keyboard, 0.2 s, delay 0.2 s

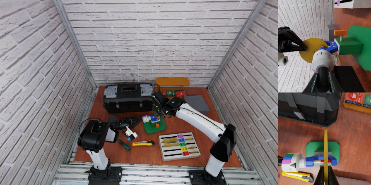R 115 685 427, -10 88 47, 96 -3 26, 4. L -13 753 390, 96 4 27, -5 100 5, 18. Camera 894, -1 76 65, 100 2 0

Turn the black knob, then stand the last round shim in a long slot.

R> x4 L> k22 q1 l6 x4
